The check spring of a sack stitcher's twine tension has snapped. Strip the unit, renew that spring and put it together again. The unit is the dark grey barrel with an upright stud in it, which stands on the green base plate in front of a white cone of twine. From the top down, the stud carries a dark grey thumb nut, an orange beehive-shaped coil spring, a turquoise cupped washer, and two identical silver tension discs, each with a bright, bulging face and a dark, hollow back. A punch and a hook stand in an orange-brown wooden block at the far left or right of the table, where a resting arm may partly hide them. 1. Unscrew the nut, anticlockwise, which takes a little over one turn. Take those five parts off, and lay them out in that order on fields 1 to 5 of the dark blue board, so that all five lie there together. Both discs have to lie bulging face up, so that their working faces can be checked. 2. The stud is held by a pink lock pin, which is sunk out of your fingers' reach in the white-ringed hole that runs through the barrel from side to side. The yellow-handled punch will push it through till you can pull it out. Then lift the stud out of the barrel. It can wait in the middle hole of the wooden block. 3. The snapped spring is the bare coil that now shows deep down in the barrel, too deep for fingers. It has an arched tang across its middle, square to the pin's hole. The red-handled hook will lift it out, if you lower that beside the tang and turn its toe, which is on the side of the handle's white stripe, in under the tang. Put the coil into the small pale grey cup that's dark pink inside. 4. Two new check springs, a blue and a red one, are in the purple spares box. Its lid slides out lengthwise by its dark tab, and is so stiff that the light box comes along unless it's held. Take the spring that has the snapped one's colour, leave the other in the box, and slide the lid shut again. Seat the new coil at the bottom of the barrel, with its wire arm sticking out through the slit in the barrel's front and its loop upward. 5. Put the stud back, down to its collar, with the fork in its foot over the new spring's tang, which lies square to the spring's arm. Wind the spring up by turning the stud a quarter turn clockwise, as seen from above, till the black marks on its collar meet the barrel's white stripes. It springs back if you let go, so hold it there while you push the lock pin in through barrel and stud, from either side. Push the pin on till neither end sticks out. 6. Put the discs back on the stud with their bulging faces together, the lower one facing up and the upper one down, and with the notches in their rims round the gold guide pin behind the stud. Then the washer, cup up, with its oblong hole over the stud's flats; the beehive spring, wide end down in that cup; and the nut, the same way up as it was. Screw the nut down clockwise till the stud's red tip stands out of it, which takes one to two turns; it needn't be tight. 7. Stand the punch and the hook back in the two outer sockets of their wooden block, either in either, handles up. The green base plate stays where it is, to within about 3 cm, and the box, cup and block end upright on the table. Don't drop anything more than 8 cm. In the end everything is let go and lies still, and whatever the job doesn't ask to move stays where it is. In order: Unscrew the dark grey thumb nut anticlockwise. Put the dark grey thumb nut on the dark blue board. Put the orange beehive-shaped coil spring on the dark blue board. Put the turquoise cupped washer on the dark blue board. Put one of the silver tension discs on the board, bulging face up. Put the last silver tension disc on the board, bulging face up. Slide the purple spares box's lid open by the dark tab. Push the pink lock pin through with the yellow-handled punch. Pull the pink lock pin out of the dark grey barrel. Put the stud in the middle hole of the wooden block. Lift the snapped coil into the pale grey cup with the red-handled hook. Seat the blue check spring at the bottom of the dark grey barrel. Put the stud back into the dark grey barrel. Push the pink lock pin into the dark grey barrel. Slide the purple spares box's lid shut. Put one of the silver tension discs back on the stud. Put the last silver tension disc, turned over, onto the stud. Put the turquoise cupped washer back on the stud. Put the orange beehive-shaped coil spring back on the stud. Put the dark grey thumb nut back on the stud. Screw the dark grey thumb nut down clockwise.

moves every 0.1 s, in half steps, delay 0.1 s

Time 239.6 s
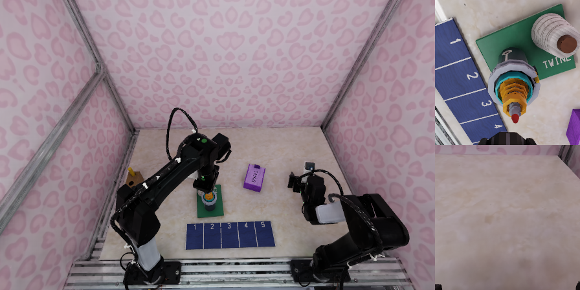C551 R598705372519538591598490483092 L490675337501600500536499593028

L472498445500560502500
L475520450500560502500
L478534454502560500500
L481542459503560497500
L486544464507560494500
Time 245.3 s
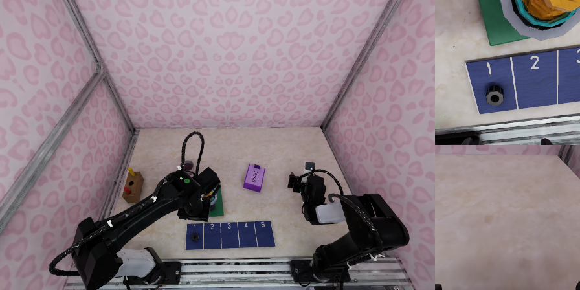C551 R598705372519538591598490483092 L482687317503600503599497487049

L509474541493542508500
L515468550495546505500
L516470548497538503500
L518474547498538502495
L513478540497536503495
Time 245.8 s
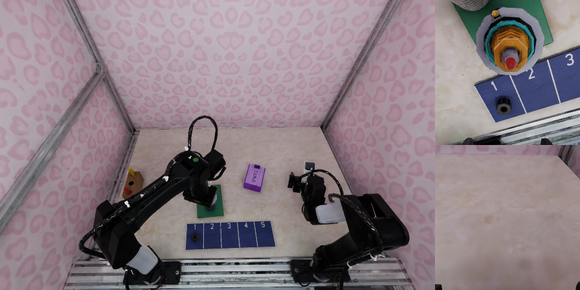C551 R598705372519538591598490483092 L486681327501600501593500464049

L514476544497536503500
L510484537498528500500
L506492529497524503500
L506496525496522501500
L510498527498520500500
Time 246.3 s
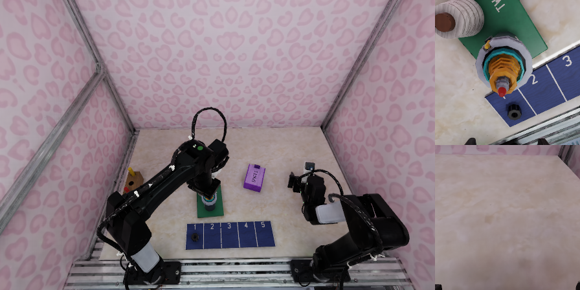C551 R598705372519538591598490483092 L489677334500600501585501447045

L507500525498518500500
L509500523498516500500
L507498525498514500500
L507500525498512500500
L507500523498512500500
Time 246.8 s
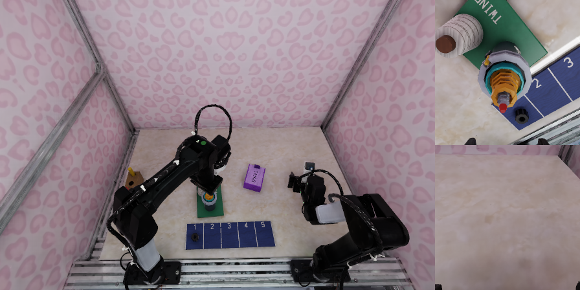C551 R598705372519538591598490483092 L490677338499600501579501439045

L504500518498508498500
L503500512
L502502510
L504502507
L504502507
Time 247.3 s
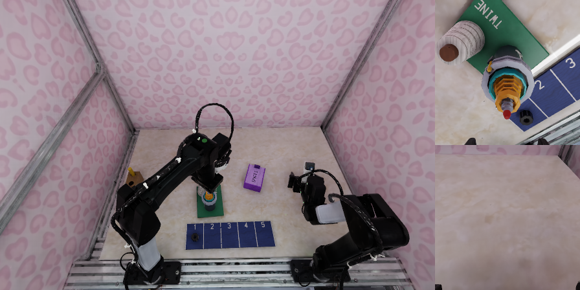C551 R598705372519538591598490483092 L491677339499600500577501436045

L504502507
L504502507
L503500503
hold
hold
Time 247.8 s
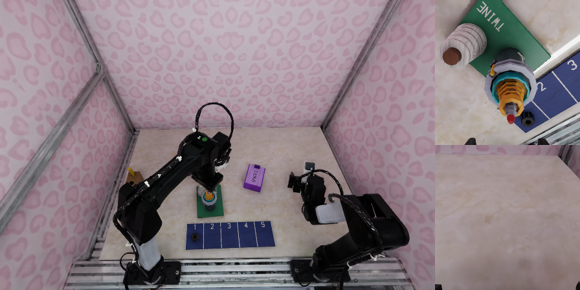C551 R598705372519538591598490483092 L491677340499600500577501436045

hold
hold
L506520501502500498500
L511536502502502498500
L513542501
L511538502
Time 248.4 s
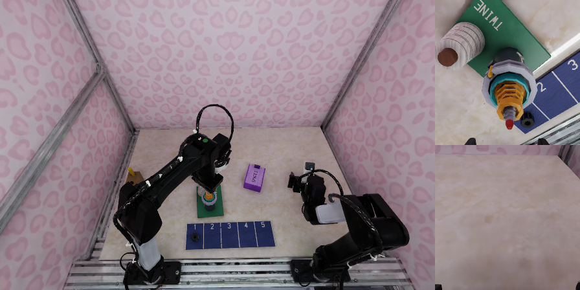C551 R598705372519538591598490483092 L491681340498600499577500436045

L511534502505502495500
L506532501
L506526501
L507514503505500495500
L506510499505502497500
